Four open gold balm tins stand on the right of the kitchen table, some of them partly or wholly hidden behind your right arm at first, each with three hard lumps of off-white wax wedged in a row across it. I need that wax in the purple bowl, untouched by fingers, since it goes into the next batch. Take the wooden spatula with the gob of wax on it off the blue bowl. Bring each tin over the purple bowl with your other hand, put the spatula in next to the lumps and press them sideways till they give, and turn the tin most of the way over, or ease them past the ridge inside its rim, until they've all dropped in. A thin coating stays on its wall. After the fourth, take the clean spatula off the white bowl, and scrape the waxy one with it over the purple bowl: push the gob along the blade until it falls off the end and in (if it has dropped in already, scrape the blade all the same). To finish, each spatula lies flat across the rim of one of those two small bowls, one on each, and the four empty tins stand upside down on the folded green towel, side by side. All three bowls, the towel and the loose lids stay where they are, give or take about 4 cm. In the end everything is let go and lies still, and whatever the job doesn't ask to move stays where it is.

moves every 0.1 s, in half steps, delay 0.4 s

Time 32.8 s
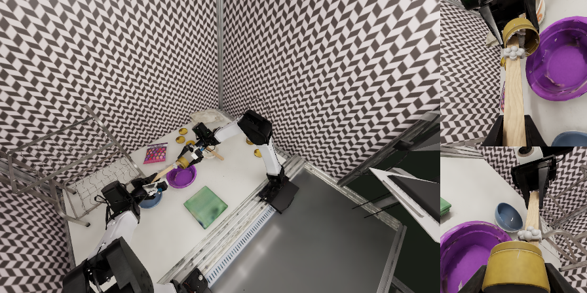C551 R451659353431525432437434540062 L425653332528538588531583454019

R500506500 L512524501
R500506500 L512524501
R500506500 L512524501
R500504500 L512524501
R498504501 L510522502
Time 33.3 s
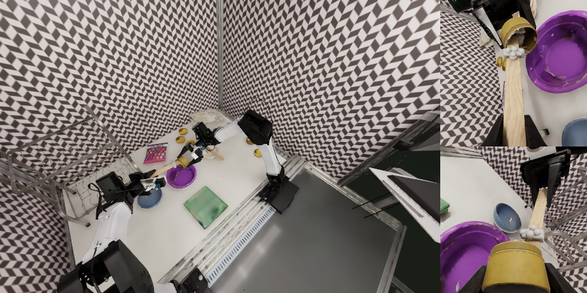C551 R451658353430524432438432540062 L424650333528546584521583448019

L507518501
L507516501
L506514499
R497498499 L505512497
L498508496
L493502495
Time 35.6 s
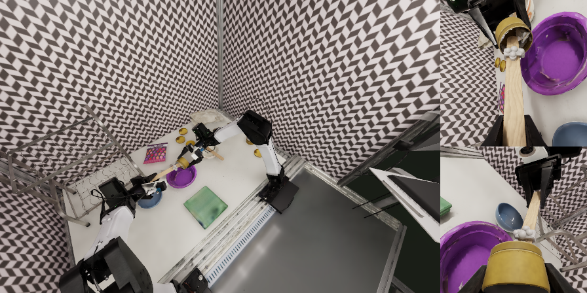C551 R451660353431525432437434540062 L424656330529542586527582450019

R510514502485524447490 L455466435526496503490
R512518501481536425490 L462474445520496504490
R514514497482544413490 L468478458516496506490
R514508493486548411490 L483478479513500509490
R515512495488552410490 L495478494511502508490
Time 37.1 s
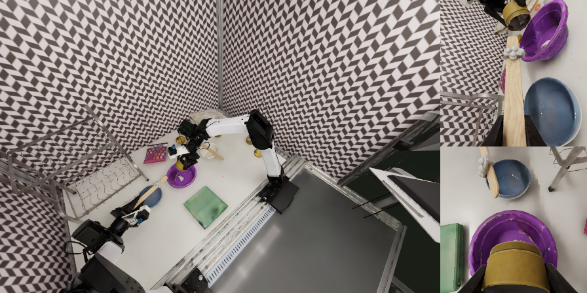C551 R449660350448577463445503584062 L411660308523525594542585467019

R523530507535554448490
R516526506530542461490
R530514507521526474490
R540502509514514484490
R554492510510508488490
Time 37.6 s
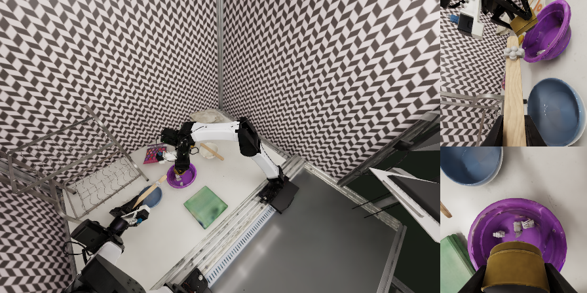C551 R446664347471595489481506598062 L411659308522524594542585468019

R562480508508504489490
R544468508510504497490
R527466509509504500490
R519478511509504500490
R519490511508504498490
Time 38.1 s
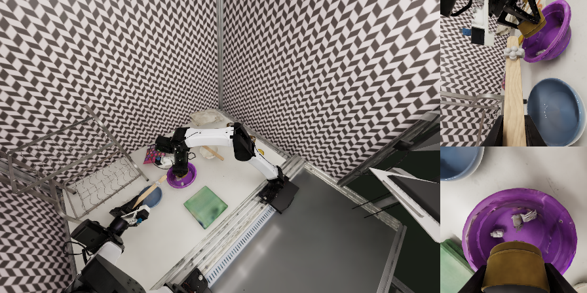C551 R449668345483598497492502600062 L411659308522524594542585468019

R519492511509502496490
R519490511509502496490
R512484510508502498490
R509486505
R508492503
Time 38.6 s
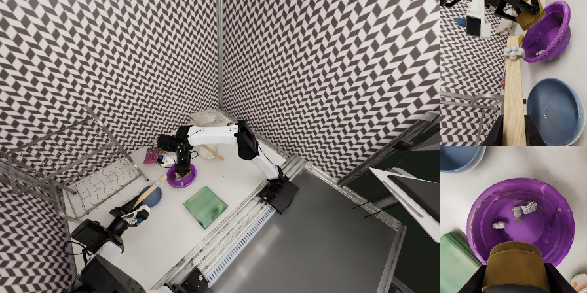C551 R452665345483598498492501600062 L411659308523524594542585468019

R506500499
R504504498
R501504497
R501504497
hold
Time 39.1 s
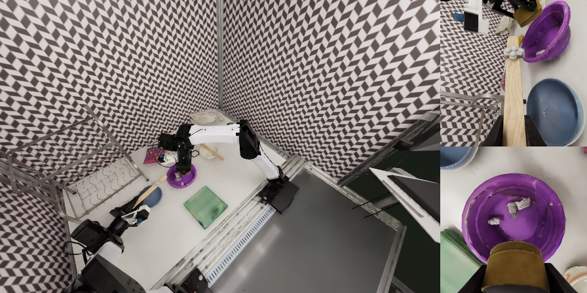C551 R453663347483598501494497600062 L411659308523524594542585468019

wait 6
R531500487495502494490
R566496475490502485490
R600492445489504477490
R616482419487504473490
R619488393488504470490
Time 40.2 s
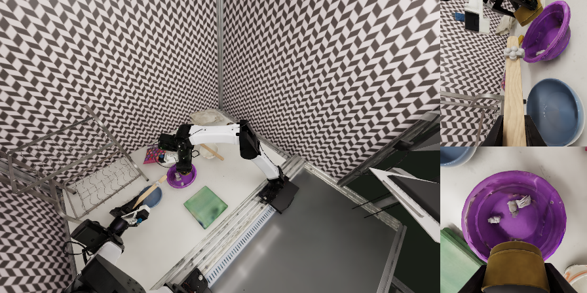C551 R454663347483599502493497600062 L411659308523524594542585468019

R617500383489504468490
R606516380491506467490
R599526379494508465490
R585546383497506466490
R575560388499504467490
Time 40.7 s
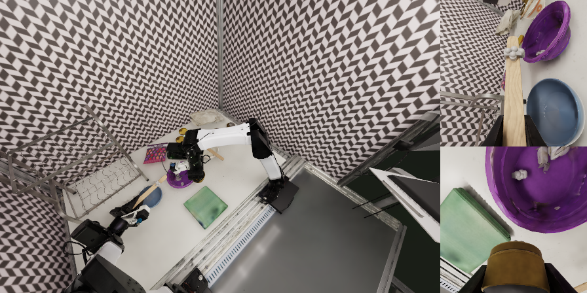C551 R473663334500600498493502600062 L411659308523524594542585468019

R551564431499504476490
R524568468499504485490
R511560495499504489490
R506548504500504491490
R502532504499504494490
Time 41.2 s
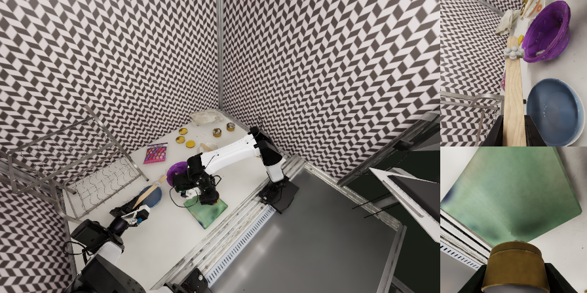C551 R490670309519598497490505599062 L411659308523524594542585468019

R502524504499504494490
R502518504499504494490
R504516505499504494490
R506516504498504492490
R506516504500502491490
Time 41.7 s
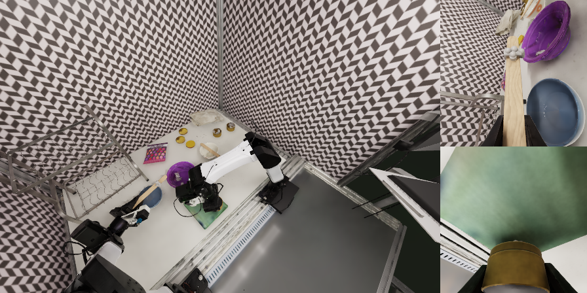C551 R493677306523597497491505599062 L411659308523524594542585468019

R504514503499502494490
R504508500
R502500499
hold
hold
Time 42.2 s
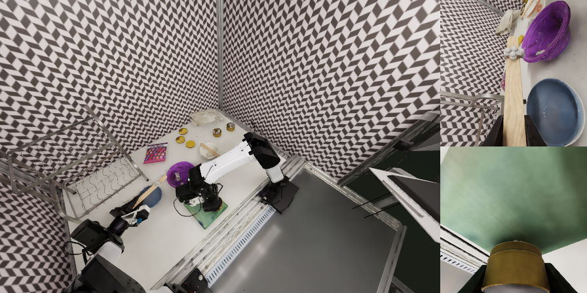C551 R493678307523597497492505600062 L411659308523524594542585468019

hold
R501506502
R501512502
R501512502500500500516
R498510501500500500516
R497506499500500500515
R497506499
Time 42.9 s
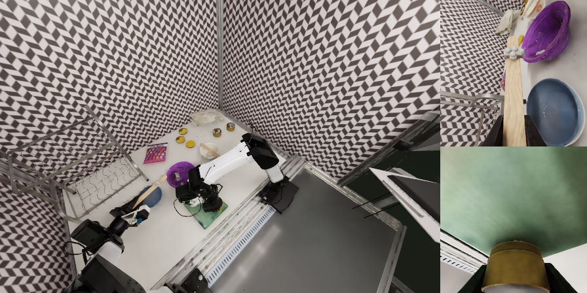C551 R493680307525597496492506600062 L411659308523524594542585468019

R497506499
R497506499
R498464501500498500500
R499422503502496499500
R509414542502496517500
R524424582502496532500
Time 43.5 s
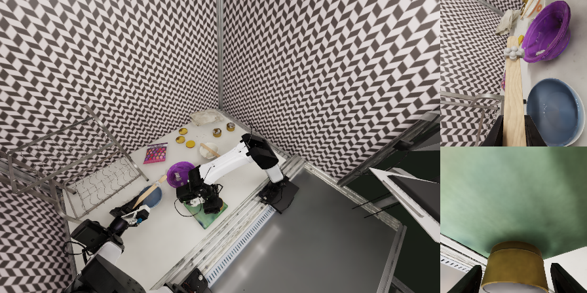C551 R494681307526596496493506600077 L411659308523524594542585468019

R557446621505498542500
R558458632507498552500
R553472628508494558500
R551478624508490558500
R549482623509486560515
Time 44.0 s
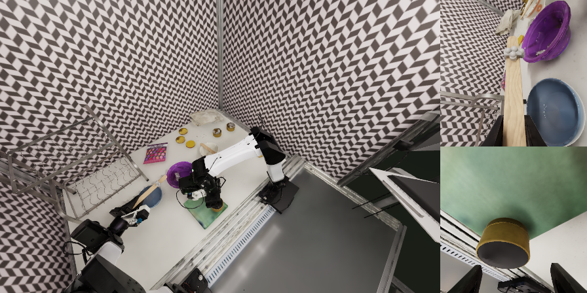C551 R497672314521598495494506600077 L411659308523524594542585468019

R546484622509484560515
R544484619510482562508
R542484613510480562500
R536482607515478562500
R533480604516476561500
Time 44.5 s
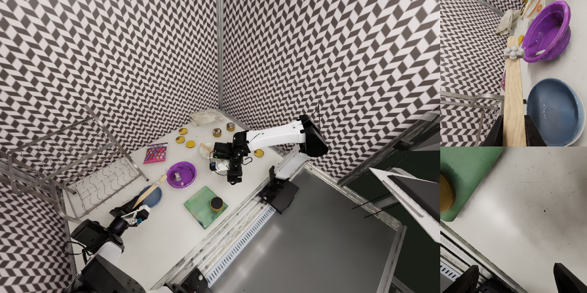C551 R515669340491599497499503600087 L411659308523524594542585468019

R533478609519478562500
R538478615523480562500
R544482619523484562500
R547482619525488561500
R548476626525492561500
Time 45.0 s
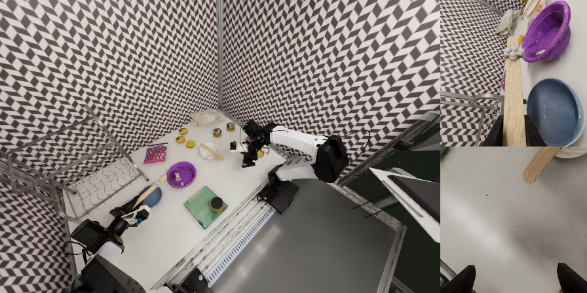C551 R530669363463593502507501600091 L411659308523524594542585468019

R549464636532496560500
R555468640530498557500
R559476636524502555500
R551488609517504543500
R500500500500500500500
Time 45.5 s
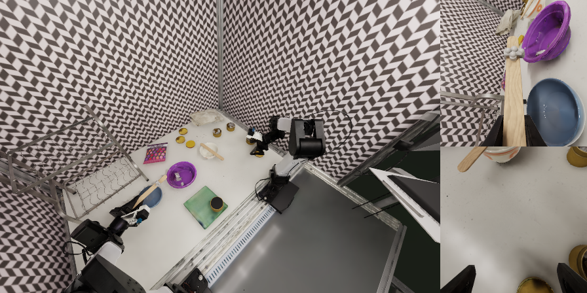C551 R547672390434574508516504599091 L411659308523524594542585468019

R500500500500500500500
R512498510517506489500
R508490507515504490500
R504488505510502493500
R502492504505500496500
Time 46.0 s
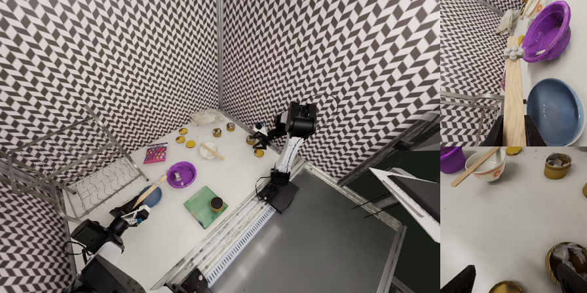C551 R551674399420559504515513598091 L411659308523524594542585468019

R502494499
R500492500
R500492500
R506486522505524497500
R513478545509550500500
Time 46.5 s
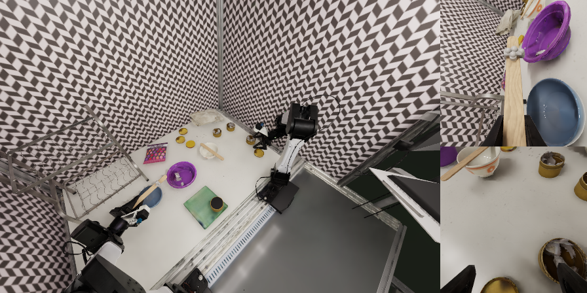C551 R552674400422562509517507598091 L411659308523524594542585468019

R518474556513572500500
R525470566517584503500
R534470570520592504500
R539470575521596506500
R539472570523600507500
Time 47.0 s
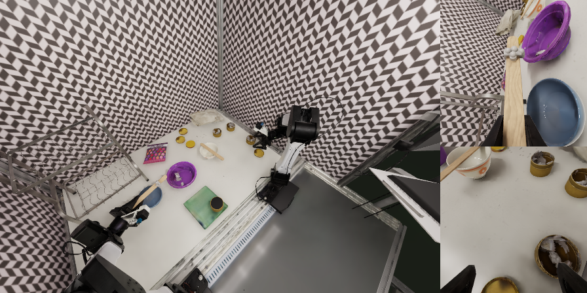C551 R553673402425563520529505596091 L411659308523524594542585468019

R534470566526600507500
R518478547522576505500
R507484532519554502500
R510482529516534501500
R512482525513522500500
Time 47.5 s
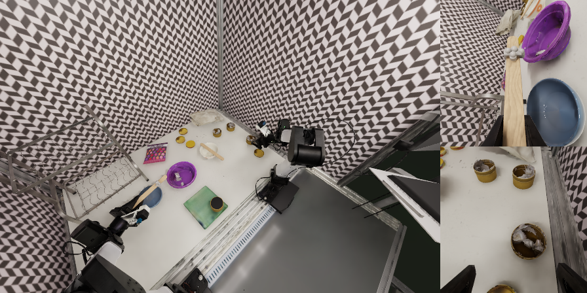C551 R556672406446561558574500568091 L411659308523524594542585468019

R513478527515514499500
R509478522515508499500
R504480518513504498500
R503482516511502499500
R503484514511502499500
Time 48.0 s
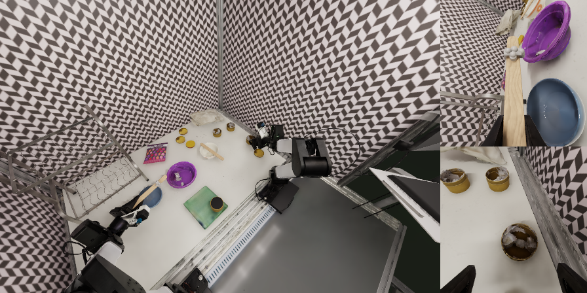C551 R556673407463559572588499547091 L411659308523524594542585468019

R501486511509500500500
R499492507
hold
hold
R498506496
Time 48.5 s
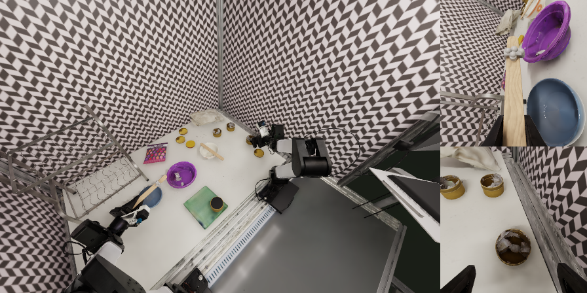C551 R557671409465555576590496544091 L411659308523524594542585468019

R498506496
R498504496
hold
hold
R493496521510500502500
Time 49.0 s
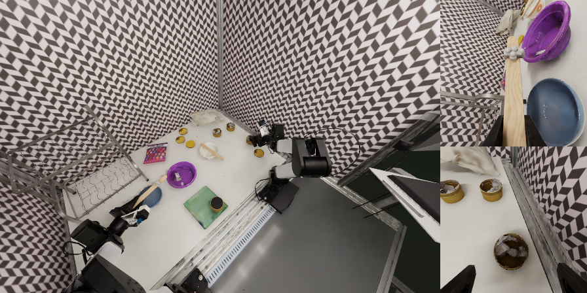C551 R557670410465554577590495544091 L411659308523524594542585468019

R488488544522500505500
R480512554524500508500
R475526559525502510500
R476538552520500508500
R480536545517502507500
R491522536514502506500
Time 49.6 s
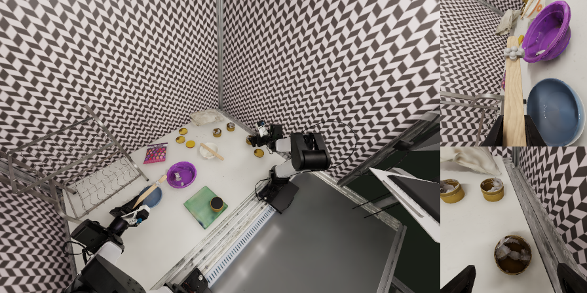C551 R555673412464553577589496545091 L411659308523524594542585468019

R494520525508502503500
R499500521508502503500
R499488521510502502500
R501484520509502500500
R500488518507500501500
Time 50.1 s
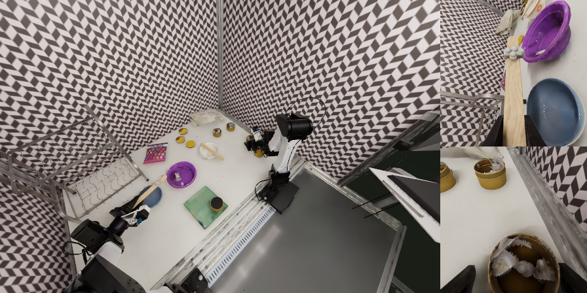C551 R551689416460553575589501546091 L411659308523524594542585468019

R501490515
R501490515
R500490513
R502494508
hold
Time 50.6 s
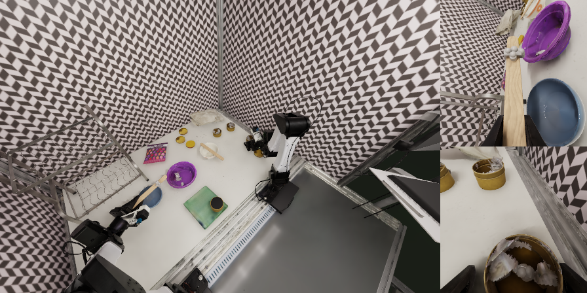C551 R551689417460552576589501546091 L411659308523524594542585468019

hold
hold
R497500499500500500460
R497500499500500500460
R499500498500500500460
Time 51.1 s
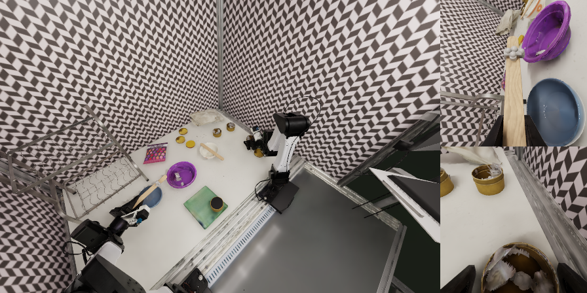C551 R551688419460550577589500546091 L411659308523524594542585468019

R502500499500502500460
R502500499500500500460
R500500500500500500460
R501512475486496489490
R499522452471490481490
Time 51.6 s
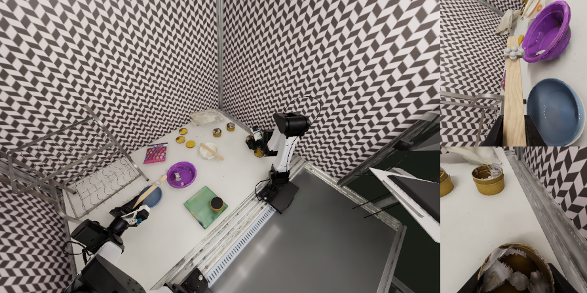C551 R551688419460550577589500546063 L411659308523524594542585468019

R497516430464480467490
R494512419460472455490
R492508410458464445490
R492508402457462439490
R495508389452458430490
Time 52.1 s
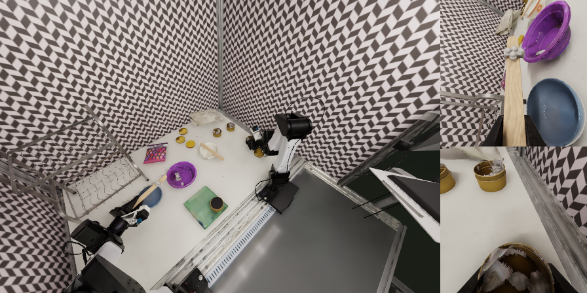C551 R550687416460554574588499548063 L411659308523524594542585468019

R499506378452454423490
R500498376451452417490
R501490375454450414490
R501486375455450413490
R507484377458450414490
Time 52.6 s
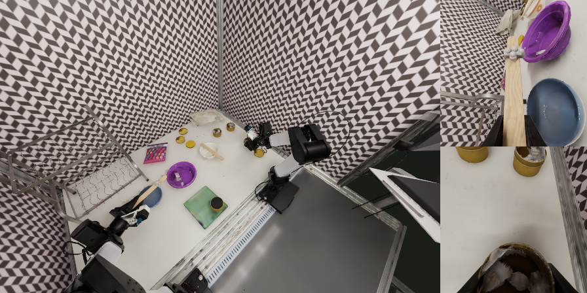C551 R544681406465575557572482567063 L411659308523524594542585468019

R508488378457452412490
R510488379459452411490
R508488383462450412490
R507486387462452414490
R498500396467452418490
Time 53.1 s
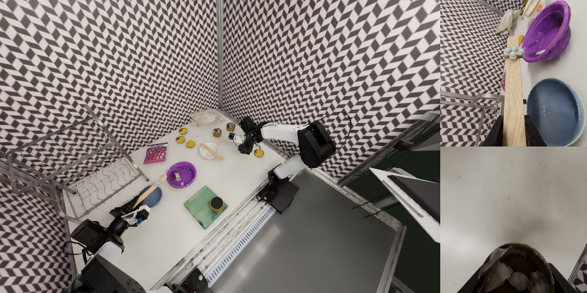C551 R533675388487594531532474591063 L411659308523524594542585468019

R489514405470454421490
R497532430482470444490
R506542453491484467490
R532530474496496478490
R540526485497500479490
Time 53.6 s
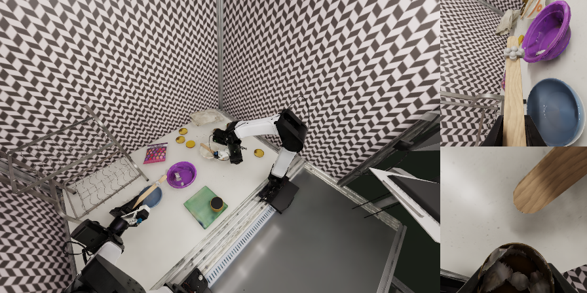C551 R521677368522597513486490598063 L411659308523524594542585468019

R543516488497500479490
R539506490496498482490
R535498490497498484521
R535498490497498484521
R535498490497498484519
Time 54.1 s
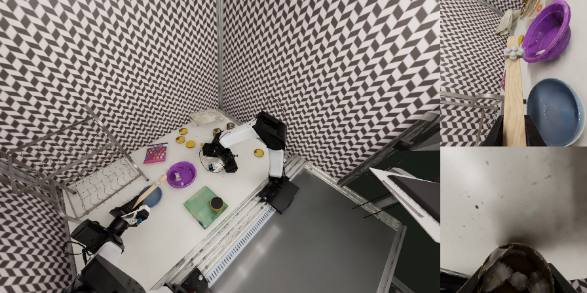C551 R517685361534593511475497597063 L411659308523524594542585468019

R537498489497498484500
R535496490497498484500
R528494493497498486500
R512476492492496502500
R498462492487494520500
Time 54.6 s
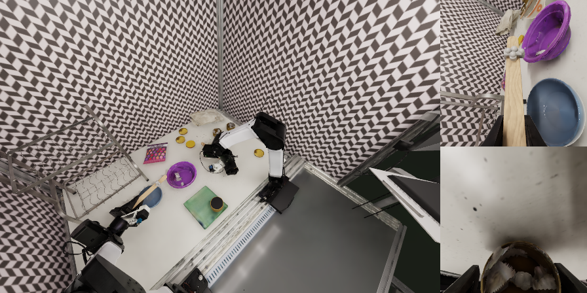C551 R518686361535593511475498597082 L411659308523524594542585468019

R483464493483494542500
R470468493480494559500
R457478494476492578500
R442480495475490595500
R437482495474488606500
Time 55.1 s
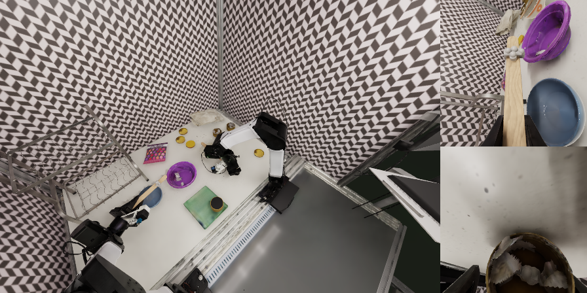C551 R521684360536593509473501596082 L411659308523524594542585468019

R429480497476486612500
R430478498477484613500
R429474501481482616500
R432466506486482618500
R435458509492480622500
